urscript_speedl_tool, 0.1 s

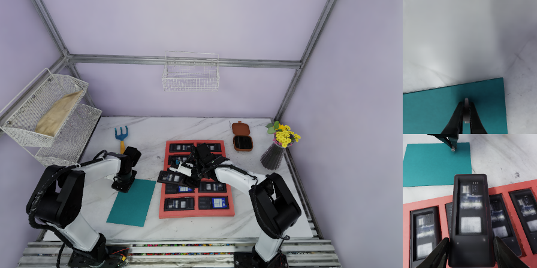R -58 765 395, -65 75 13, 16 -3 99, 55. L -328 840 388, -24 97 6, 26 0 97, 9. Camera 862, 3 76 65, 100 -3 0

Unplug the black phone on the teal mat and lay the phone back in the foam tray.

speedl(in_tool([-0.091, 0.064, -0.079, 0.09, -0.02, -0.10]), a=5) # right
rq_move(148) # right
speedl(in_tool([0.000, 0.000, 0.000, 0.00, 0.00, 0.00]), a=5) # left
rq_move(169) # left
